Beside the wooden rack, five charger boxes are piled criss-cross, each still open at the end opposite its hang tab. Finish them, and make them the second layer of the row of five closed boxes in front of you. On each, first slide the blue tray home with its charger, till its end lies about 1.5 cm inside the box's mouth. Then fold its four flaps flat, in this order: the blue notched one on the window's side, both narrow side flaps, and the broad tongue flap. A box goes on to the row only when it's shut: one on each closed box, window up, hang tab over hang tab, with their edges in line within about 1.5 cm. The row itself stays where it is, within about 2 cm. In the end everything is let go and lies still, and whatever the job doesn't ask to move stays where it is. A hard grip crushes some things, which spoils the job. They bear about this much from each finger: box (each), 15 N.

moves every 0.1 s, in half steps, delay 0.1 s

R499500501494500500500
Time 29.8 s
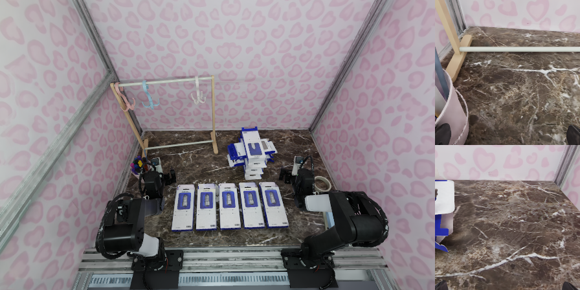C550 R596699378516538591599492486098 L427696375486537592599500515098

R497502503490500501500
R493474515487498501500
R489438529489498503500
R479398545490496504500
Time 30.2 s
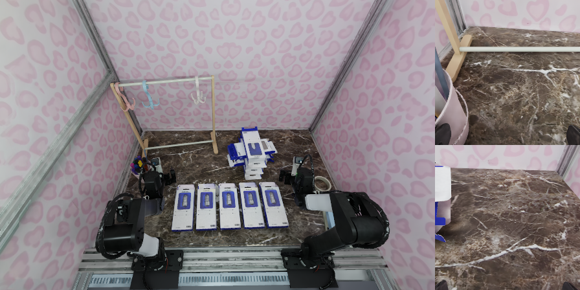C550 R596700378516545588599491486098 L427696375486537592599500515098

R468390547484494507500
R448414555473492509500
R435438562464490512500
R418470567454488513500
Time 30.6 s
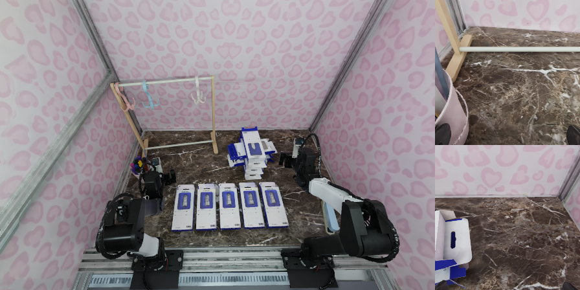C550 R593681388514545588599493488098 L427696375486537592599500515098

R408498568447488511500
R398516552445488511500
R393520538443490510500
R386520514442490508500
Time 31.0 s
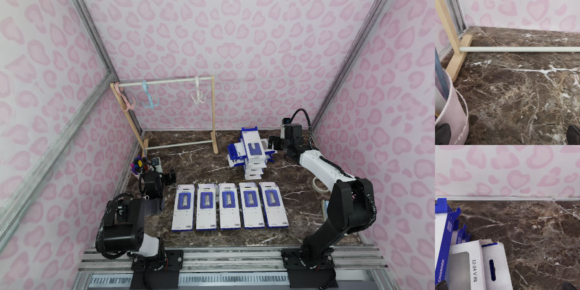C550 R576673405504562578600497498098 L427696375486537592599500515098

R385518498442490506500
R392524476446492504500
R402530461449492501500
R429534454459496500500
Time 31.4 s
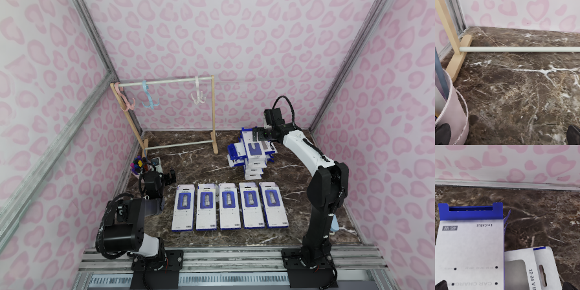C550 R557672410496577564600501506098 L427696375486537592599500515098

R452530460469498499500
R478522471480500499500
R490510487489502500500
R496504496
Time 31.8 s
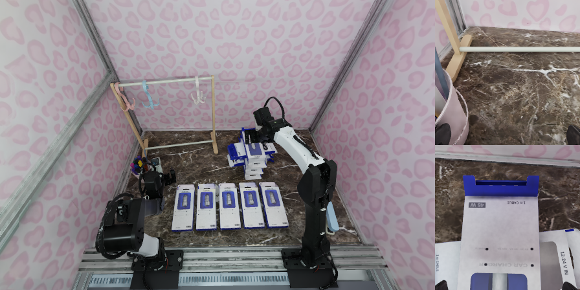C550 R549675405495585553600501508098 L427696375486537592599500515098

R494502500
R494502500
R494502500
R493502501
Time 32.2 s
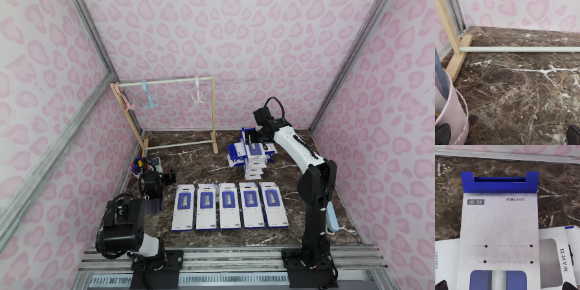C550 R549675405495586551600501508098 L427696375486537592599500515098

R494502500
R494502500
R496502498
hold
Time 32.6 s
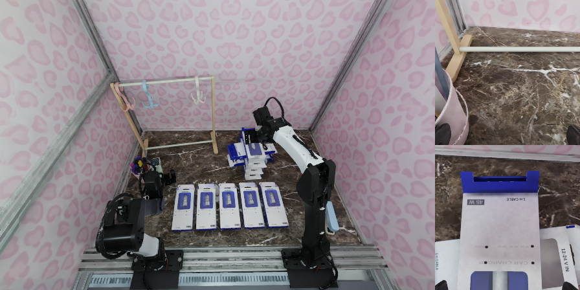C550 R549675405495586551600502507098 L427696375486537592599500515098

hold
hold
hold
R497504500 L500500500500500500460
R494508500 L500500500500500500460
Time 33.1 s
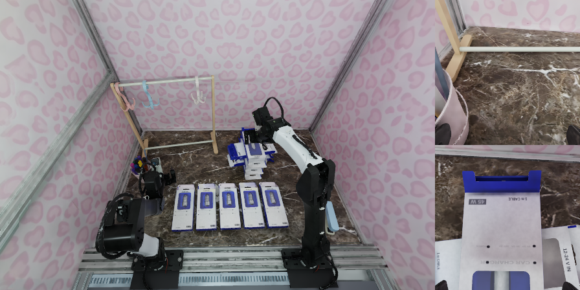C550 R549675405495586551600502507098 L427696375486537592599500515089

R494514500497500500500 L500500500500500500460
R493518501 L500500500500500500460
R494520500 L500500500500500500460
R496520501496500498500 L500500500500500500471
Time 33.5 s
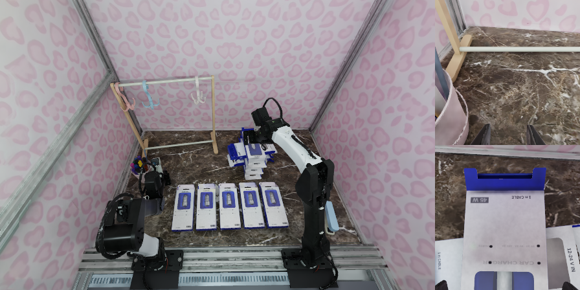C550 R548677405495587550600502507098 L427696375486537592599500515022

R497520503 L500500500500500500487
R499522501
R500520503496500498500
R499520501
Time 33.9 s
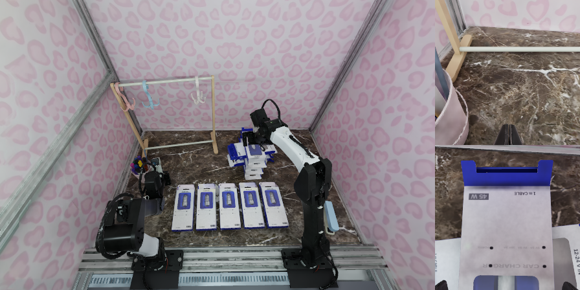C550 R547679405495587548600501507098 L427696375486537592599500515000

R500524503496500498500
R500522503
R501522501496500498500
R501520501
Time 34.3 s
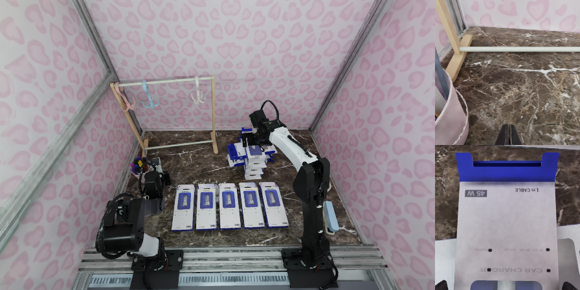C550 R547682405496588547600501507098 L427696375486537592599500515000

R501522501496500498500
R501524501
R501524501496500498500
R501524501
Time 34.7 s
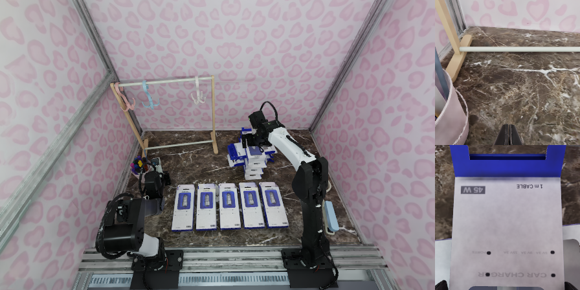C550 R547684405496589545600501507098 L427696375486537592599500515000

R501524501494500497500
R501520501
R503514500
R503506500
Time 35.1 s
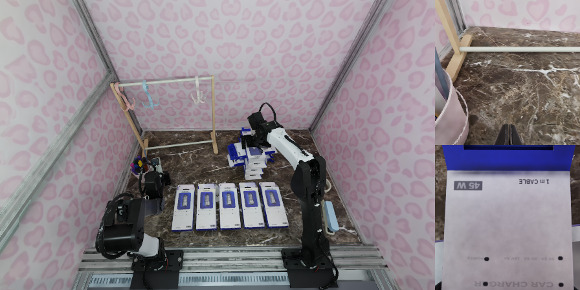C550 R547687405497590543600500507098 L427696375486537592599500515000

hold
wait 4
R503500500501500499495 L500500500500500500507
R503500500501500499495 L503502500
R501494499503498500494 L518504505497508494500
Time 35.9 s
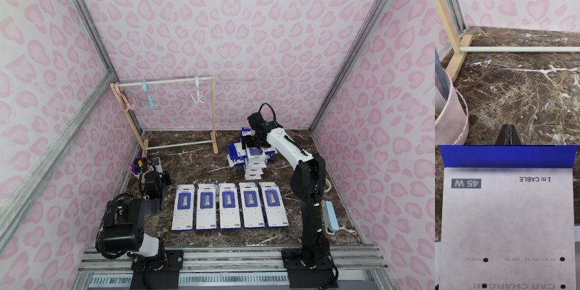C550 R547687405497590543600500507095 L427696375486537592599500515000

R501488499503498500494 L537504509496516490500
R496474490503486503494 L577498520491534479500
R491458479504474504500 L615488531488550470500
R482446449503440509500 L653468534487566460500
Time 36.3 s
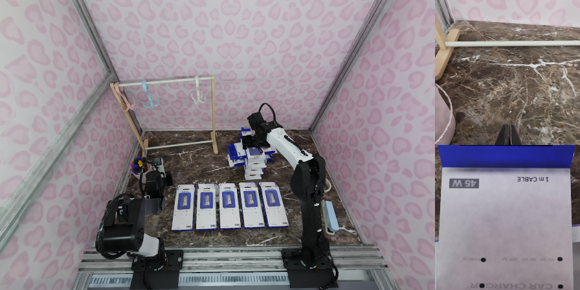C550 R546687405496590542600500510089 L433698376496541591600496506000

R475436419501412513500 L676462523484574454500
R465432384508380523500 L687458499476578451500
R463436367516360532500 L689454481472580450500
R463456348529352539500 L682448457465580451500
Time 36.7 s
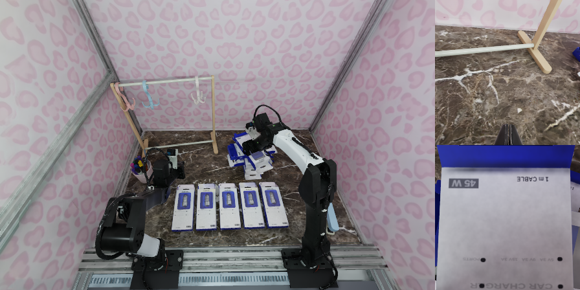C550 R543683392475591533587506548089 L459690381536541583593476472000

R457468345540352548500 L676442441462580451500
R460478350547368552500 L665434421457580455500
R464476363551386557500 L654426409456580456500
R473474399543418548500 L628424406459572462500
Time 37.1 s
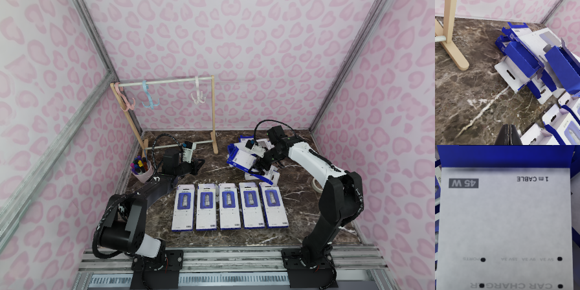C550 R541683368443581513538512591089 L486679375573539556568451445000

R482472429534444539500 L607426407461566468500
R485470464525468529500 L574446427470548477500
R491476479514482520500 L550460448478536482500
R495478486508490514500 L526478470485520490500
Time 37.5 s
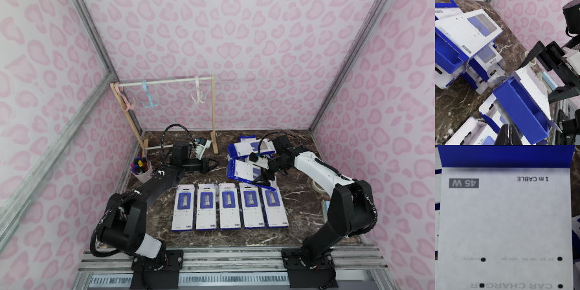C550 R539683358430571505511504599089 L502668363591532526541435436000

R496478487505494511500 L515486486492512494500
R497480489504496510500 L509488495496506496500
R497480489503496511500 L507488499497506497500
R497484489503498509500 L507488499
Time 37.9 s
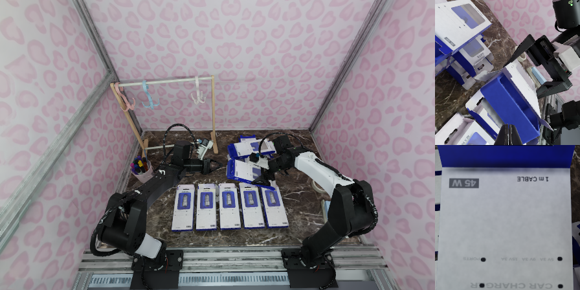C550 R539682358428569505509502600089 L503667361593531520537431438000

R500490492501498507500 L507488499
R500496494 L504490499
L503494497
hold
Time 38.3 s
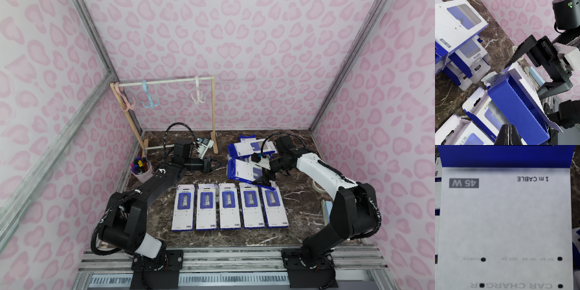C550 R538680356425566505508501600089 L504666361594530518535430437000

hold
hold
hold
R499502499 L503502497463488493500
R497502497 L506504494424478487500
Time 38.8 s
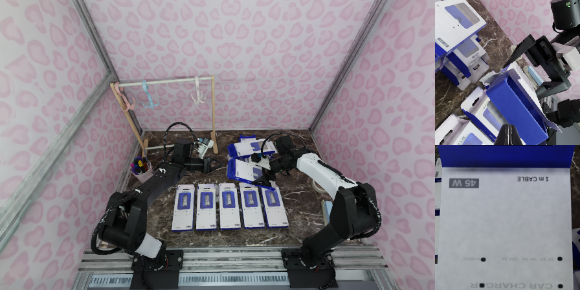C550 R538680356425566505508501600089 L504665361594530518534429439000

R493502496499498499500 L509506489390468483500
R492500494 L507508487369464481500
R489498494500496500500 L509510486404476489500
R486498491 L510512485446488496500
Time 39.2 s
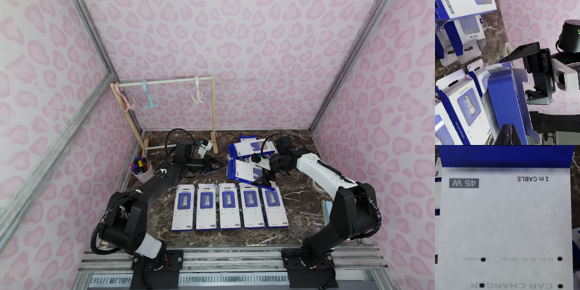C550 R538681356425566505508501600089 L506666359594531515533407482000

R481498488499494499500 L509512483476498501500
R479498487499492499500 L508514482487502504500
R476498484499492499500 L505518479489504505500
R475498482499490499500 L506520475490506507500
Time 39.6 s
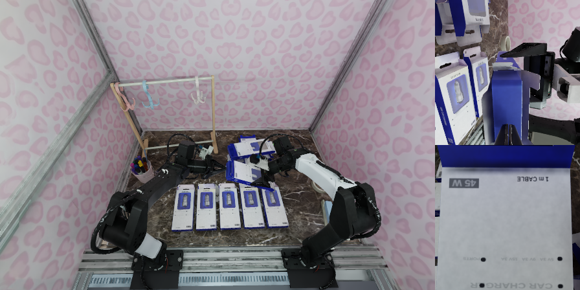C550 R536680355425566503505501600089 L508668356594533511533406498000

R471500478499490499500 L509520472491506508500
R468500475499488499500 L511522468493508507500
R468500475499488499500 L512520469493508507500
R468498475500488500500 L509518472496508507500
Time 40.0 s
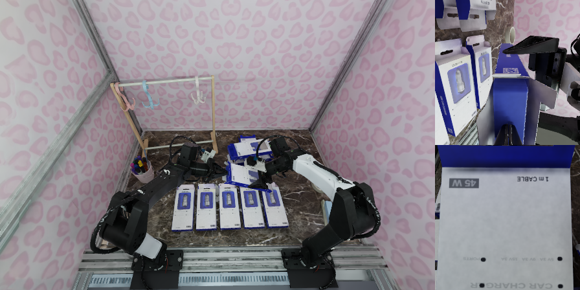C550 R533681352425566499500501600089 L509670352593536506536407502000

R472498479500490500500 L506516478497506506500
R478498482500492500500 L505514482497506506500
R483498488500494500500 L502508487
R486498491 L503506492
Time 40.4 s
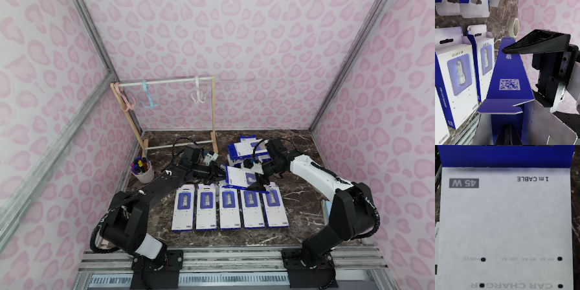C550 R530681349425566496496501600089 L511672349593538502538407504000

R490498493 L502504496
R492500494 L500504497
R492500494 L499504499
R492500494
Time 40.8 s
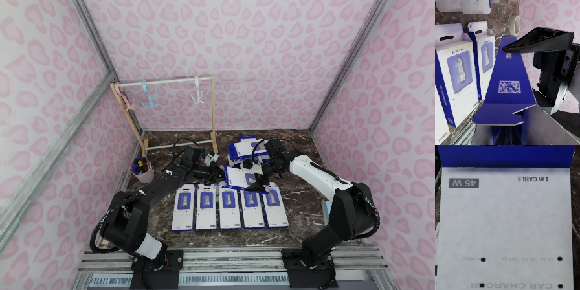C550 R529681349425566495495501600089 L511672348592538501538408504000

R493498496
R494500497
hold
hold
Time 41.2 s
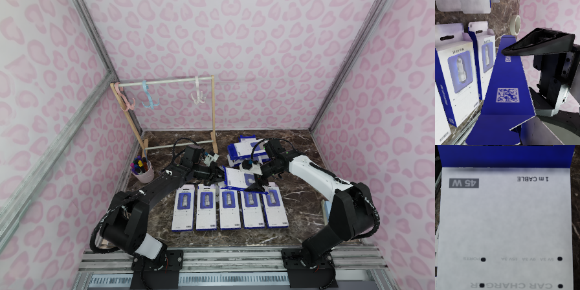C550 R528680348425566495494501600089 L511672348592538500538408504000

hold
hold
R511500509499504499500 L498496510503496497500
R521500519500508497500 L497488520507494496500
R535500531500514497500 L489476538510488490500
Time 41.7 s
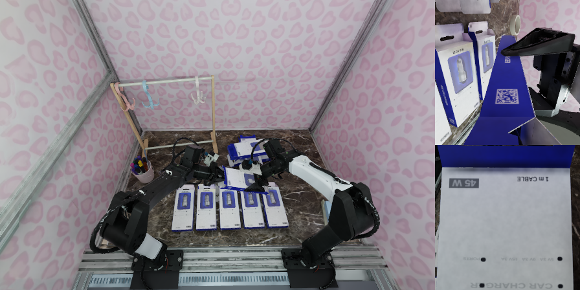C550 R528680348425566495494501600089 L511672348592538500538408503000

R546500539499518499500 L483466555515482486500
R547500538499518499500 L477460563513478485500
R537500531500514497500 L476458562510478485500
R521500516500508497500 L487452548506482480500
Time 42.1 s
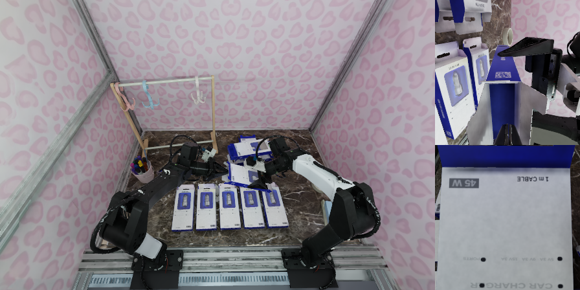C550 R533680353425566500501501600089 L509668354594533509534406500000

R510500507 L499444540503484477500
R503500503499502499500 L512444524501490477500
R499500499500500497500 L519446512499494479500
R493500496501496499500 L523466498498500486500
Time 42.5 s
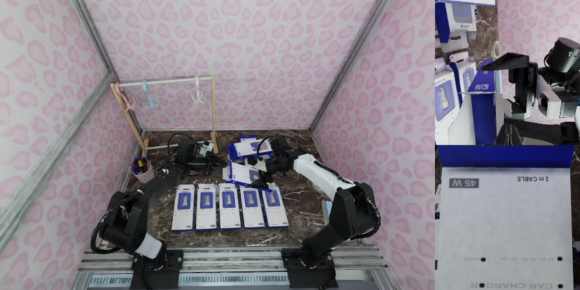C550 R534680353425566501502501600089 L509662359596525515526403500000

R488500490501494499500 L523484486497504491500
R486500488501494499500 L513502485497504500500
R488500490501494499500 L503514486498504504500
R496500496 L490526493498500510500
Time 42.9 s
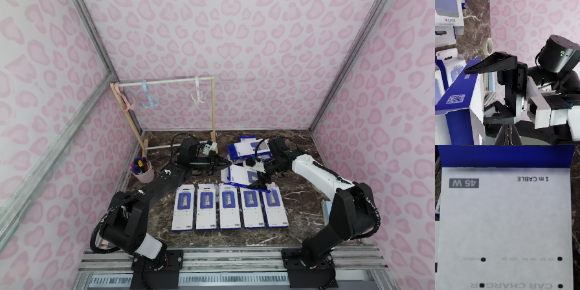C550 R532680352425566499500501600089 L513659358597522513522403501000

L480534497500500511500
R503500503 L473540498500500514500
R504500504 L468544498500500517500
R500500500 L466548493497500517500
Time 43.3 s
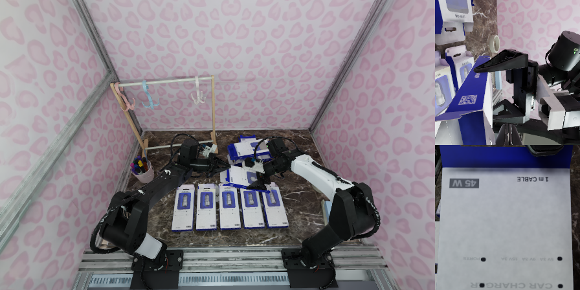C550 R531680351425566498498501600089 L512663356596527511528404500000

R496500496501498499500 L469546488495502515500
R490500493499496499500 L482536484495502513500
R486500488500494500500 L488532481493504510500
R485498487500494500500 L495526480491504508500
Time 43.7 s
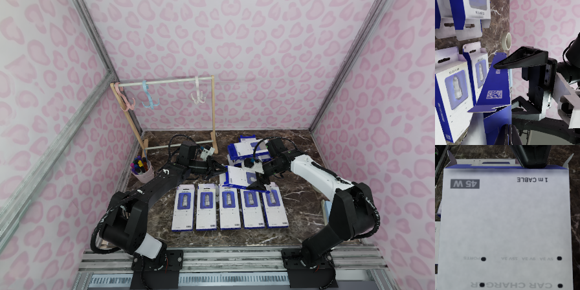C550 R530681350425567497497501600089 L509668355594534509534406500000

R483498485500492500500 L502520479491504505500
R489498491 L503512486494502503500
R492496494 L503506492
R504494507501502501500 L500496503501498499500
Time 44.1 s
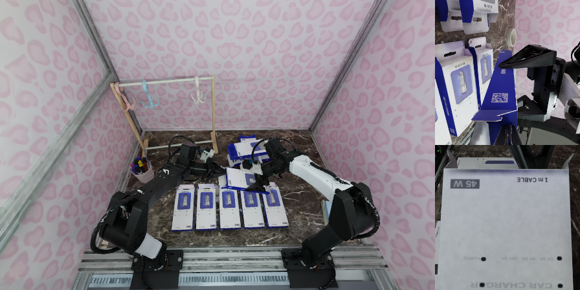C550 R529681349426568496496502600089 L508670353593536508536407502000

R516494520501508501500 L495488515506494494500
R526494528501512501500 L491484522507492493500
R534494533503514503500 L486482529509490492500
R529494528503510503500 L488486522506492494500
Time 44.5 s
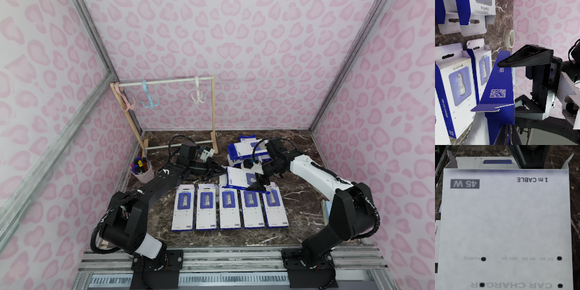C550 R531681350426568497498502600089 L508669354593535509535406501000

R518494519501506501500 L490492518503492497500
R507494507 L491496511500494497500
R503494506 L493496510
R503496506 L493496510
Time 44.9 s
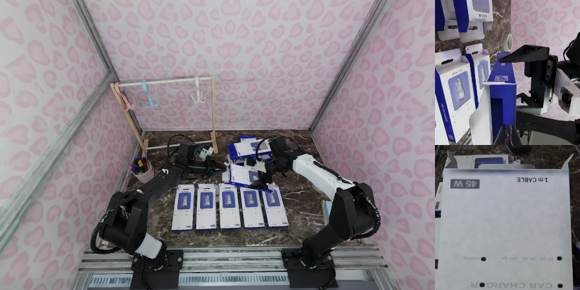C550 R534681352426568500502502600089 L508668356594534511534406500000

R504494507 L493496510
R503496506 L493498507
R503494506 L497500503
R500496503
